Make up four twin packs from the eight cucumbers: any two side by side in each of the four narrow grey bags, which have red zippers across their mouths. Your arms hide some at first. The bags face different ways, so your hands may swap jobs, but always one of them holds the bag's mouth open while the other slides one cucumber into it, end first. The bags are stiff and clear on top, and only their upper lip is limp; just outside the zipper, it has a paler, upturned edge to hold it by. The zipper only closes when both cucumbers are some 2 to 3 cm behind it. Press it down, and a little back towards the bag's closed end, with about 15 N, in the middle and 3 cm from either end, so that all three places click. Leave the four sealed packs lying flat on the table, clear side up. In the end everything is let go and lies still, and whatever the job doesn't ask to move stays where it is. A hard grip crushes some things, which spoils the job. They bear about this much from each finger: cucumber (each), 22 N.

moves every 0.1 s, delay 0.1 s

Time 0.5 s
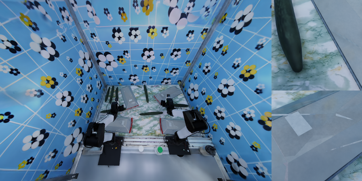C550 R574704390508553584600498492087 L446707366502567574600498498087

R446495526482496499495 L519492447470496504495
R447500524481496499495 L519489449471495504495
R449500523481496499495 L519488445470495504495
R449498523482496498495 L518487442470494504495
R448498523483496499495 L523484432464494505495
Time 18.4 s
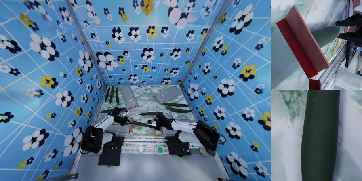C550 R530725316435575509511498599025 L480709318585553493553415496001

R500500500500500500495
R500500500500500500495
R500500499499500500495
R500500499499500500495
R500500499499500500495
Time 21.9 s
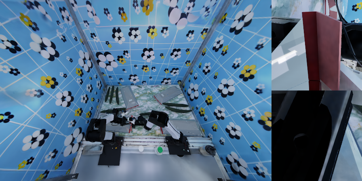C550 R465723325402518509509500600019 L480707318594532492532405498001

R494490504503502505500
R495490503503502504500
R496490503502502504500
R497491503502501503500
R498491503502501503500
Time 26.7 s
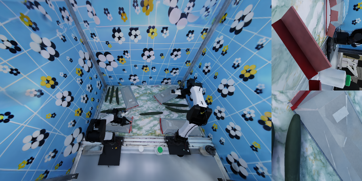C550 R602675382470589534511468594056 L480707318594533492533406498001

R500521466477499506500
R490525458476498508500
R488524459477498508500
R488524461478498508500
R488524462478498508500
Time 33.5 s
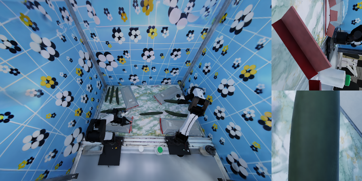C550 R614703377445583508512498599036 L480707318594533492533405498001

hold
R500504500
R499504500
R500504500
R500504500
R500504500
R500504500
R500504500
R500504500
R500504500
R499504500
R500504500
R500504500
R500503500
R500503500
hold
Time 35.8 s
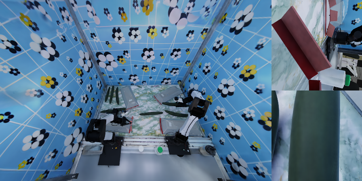C550 R599707363445583505511501599036 L480707318594533492533405498001

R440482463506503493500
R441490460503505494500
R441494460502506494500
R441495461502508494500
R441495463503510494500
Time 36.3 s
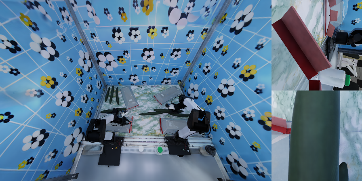C550 R574705343449586503508501600036 L480707318594533492533405498001

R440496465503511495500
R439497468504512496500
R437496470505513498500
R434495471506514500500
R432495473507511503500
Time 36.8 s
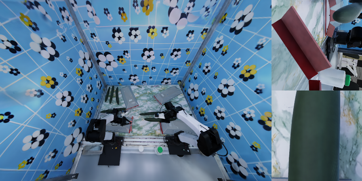C550 R544707318456590500502501600036 L480707318594533492533405498001

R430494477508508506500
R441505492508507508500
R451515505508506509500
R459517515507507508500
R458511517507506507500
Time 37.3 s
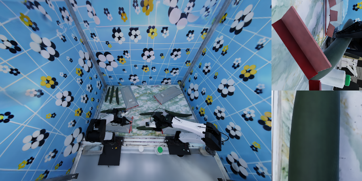C550 R530716308459591498500502600036 L480707318594533492533405498001

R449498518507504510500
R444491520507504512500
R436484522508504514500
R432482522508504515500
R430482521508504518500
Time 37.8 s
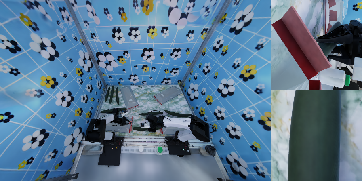C550 R515721309458591497500503600036 L480707318594533492533405498001

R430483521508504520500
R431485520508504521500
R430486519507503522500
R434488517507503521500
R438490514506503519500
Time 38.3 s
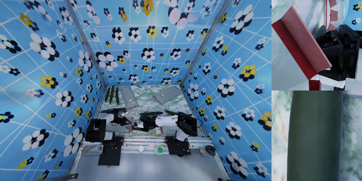C550 R499725312450586499500501600036 L480708318594533492533406498001

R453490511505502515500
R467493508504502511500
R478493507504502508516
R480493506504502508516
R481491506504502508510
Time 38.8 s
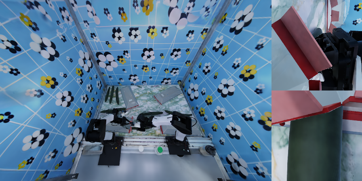C550 R494727312447585499500501600051 L479708318594534492534406498001

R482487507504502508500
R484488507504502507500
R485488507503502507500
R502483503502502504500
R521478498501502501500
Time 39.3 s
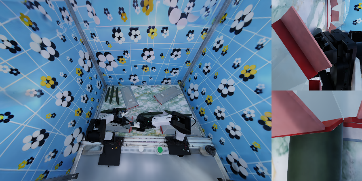C550 R492725312444583500500500600051 L480708318594533492533406498001

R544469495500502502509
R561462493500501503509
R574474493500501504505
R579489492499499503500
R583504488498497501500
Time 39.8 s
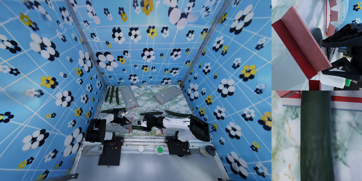C550 R517714311438578505506498600060 L480707318594533492533406498001

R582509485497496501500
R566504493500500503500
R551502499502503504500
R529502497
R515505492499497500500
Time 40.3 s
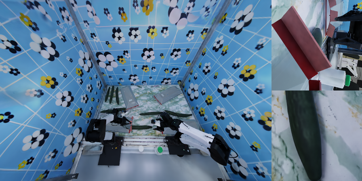C550 R539713315435575514517495599060 L480707318594533492533406498001

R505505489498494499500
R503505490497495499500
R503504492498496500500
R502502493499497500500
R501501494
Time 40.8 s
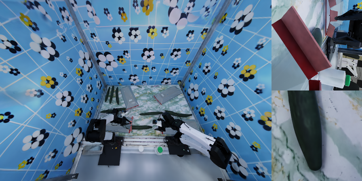C550 R540714312435576510512497599060 L480707318594533492533406498001

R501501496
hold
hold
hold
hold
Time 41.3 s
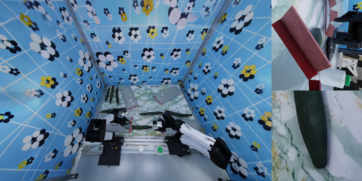C550 R540714312435576509511497599060 L480707318594533492533405498001

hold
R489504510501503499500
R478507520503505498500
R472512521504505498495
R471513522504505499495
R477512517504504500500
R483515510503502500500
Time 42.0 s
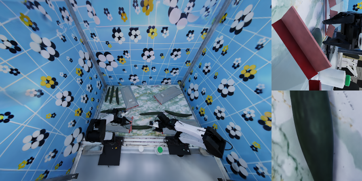C550 R533723313441580505509500600055 L480707318594533492533405498001

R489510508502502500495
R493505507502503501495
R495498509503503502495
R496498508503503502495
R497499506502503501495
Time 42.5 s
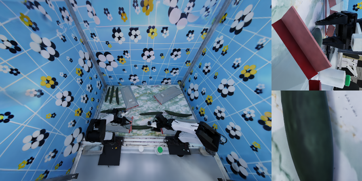C550 R531725313440580505509500600048 L480707318594533492533405498001

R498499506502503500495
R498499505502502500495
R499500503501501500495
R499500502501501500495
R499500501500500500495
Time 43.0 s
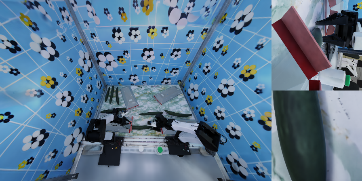C550 R531725314440580508511498599038 L480707318594533492533405498001

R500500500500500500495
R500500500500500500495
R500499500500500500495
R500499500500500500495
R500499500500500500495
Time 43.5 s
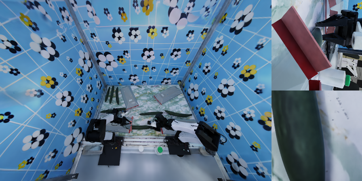C550 R531725314440580508512498599030 L480707318594533492533405498001

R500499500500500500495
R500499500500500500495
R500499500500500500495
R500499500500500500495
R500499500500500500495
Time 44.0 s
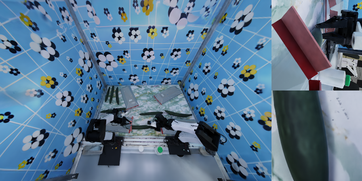C550 R531725314440580508512498599023 L480707318594533492533405498001

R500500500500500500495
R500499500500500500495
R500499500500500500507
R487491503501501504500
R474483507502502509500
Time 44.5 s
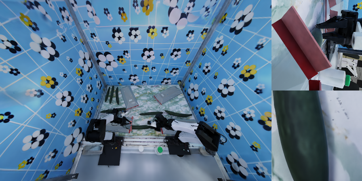C550 R531725314440580508512499599023 L480707318594533492533405498001

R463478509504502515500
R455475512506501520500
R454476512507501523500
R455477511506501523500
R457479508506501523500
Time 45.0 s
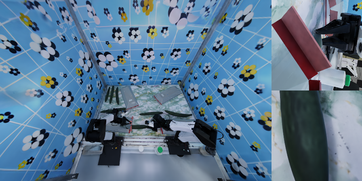C550 R518722315429570511513498599022 L480707318594533492533405498001

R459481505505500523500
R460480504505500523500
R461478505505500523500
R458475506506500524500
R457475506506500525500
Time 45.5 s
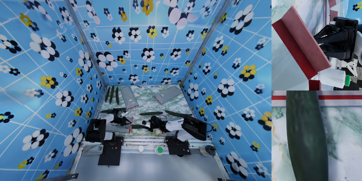C550 R507722314418557511513499599022 L480707318594533492533405498001

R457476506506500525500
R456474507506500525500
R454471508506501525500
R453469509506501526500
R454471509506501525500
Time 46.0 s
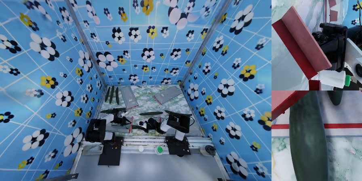C550 R494723314410543510512501599022 L480707318594533492533405498001

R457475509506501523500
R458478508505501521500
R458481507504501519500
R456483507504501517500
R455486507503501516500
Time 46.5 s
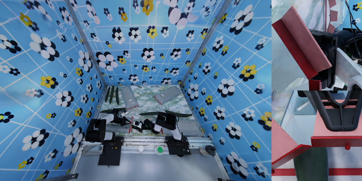C550 R481723315405530510511501599022 L480707318594533492533405498001

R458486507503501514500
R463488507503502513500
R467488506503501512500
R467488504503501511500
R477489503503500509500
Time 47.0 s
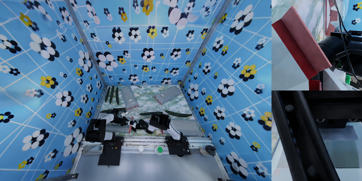C550 R466723317403521511511500599022 L480707318594533492533406498001

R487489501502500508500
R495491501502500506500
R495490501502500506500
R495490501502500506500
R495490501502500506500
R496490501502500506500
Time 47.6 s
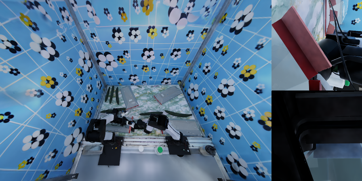C550 R463723317402519511511500599022 L480707318594533492533405498001

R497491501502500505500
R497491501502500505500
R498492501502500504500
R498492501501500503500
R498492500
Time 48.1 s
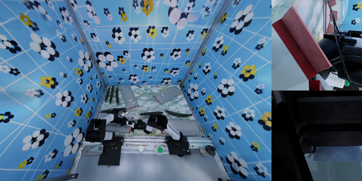C550 R463722317402516511511500599022 L480707318594533492533405498001

R498493500
R498493500
R498493501
R498493500
R498493500
R498493500
R498493501501500502514
R499494500501500502507
R499494501
R499495502 L500502499
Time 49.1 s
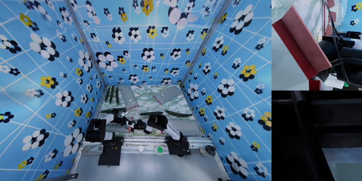C550 R463722317402515512512500599029 L480707318595532492532405498001

R500496501 L500502500
R500496501 L500502500
R500496501 L500502499
R516500498500499497500 L500502499
R532504495500499492500 L500502499
R553509490498498485500 L499502499
R566515490497498479500 L498503501
R573521490496499474500 L495513503498496516500
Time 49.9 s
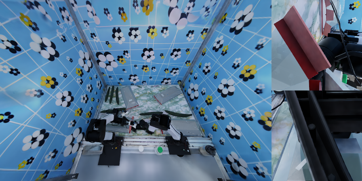C550 R475717315403521511511499599029 L480707318594532491532405498001

R578530488494499468500 L493521505495494530500
R570532486492499467500 L493519504497493536500
R563533485490499467500 L493516505498492537500
R558538484488500465500 L494511506499491535500
R560547482486501462500 L494509507500491533500
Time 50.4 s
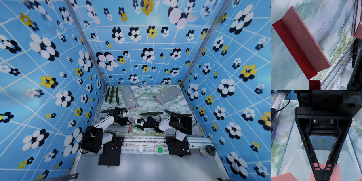C550 R489703315405528512511495599029 L480711317577563493563423494001

R564551483483504460500 L494509507500491532500
R566552485481507459500 L493508507501491530500
R571552488477513458500 L493509507502491531500
R574548492474519457500 L492510507503491531500
R578543496470528458500 L491511507503491532500
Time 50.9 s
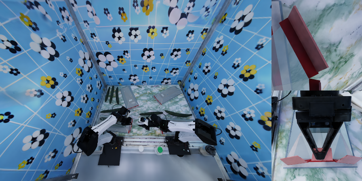C550 R504694314413547517521502598029 L481715317544590497589456491001

R583541498466535457500 L491510506503491532500
R583542497464538458500 L491510506504492532500
R583542496463539459500 L491510505504493531500
R583541494463539460500 L493511505504494528500
R583538492463539461500 L495512505504495525500
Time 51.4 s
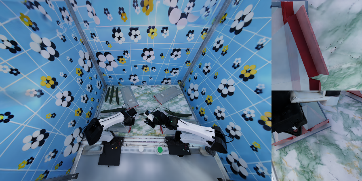C550 R520688320435570530559522577029 L480720318506600501599494490001

R583533490464538461500 L494514504503497518507
R582530488463538462500 L494516504502498511507
R573527494466535465500 L495513502500498505506
R565521499470532470500 L494511499499497504500
R566520496468532469500 L494511498499497502500
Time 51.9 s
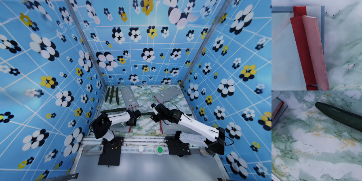C550 R534682328461587531588526539029 L479724319494600503599506489005

R571519489465533468500 L493513498498497502500
R573521482463533468500 L491514495497497503500
R573521475462531468500 L490514492496497504500
R559522468467521473500 L490514491495497504500
R546522465473512477500 L488515489494497505500
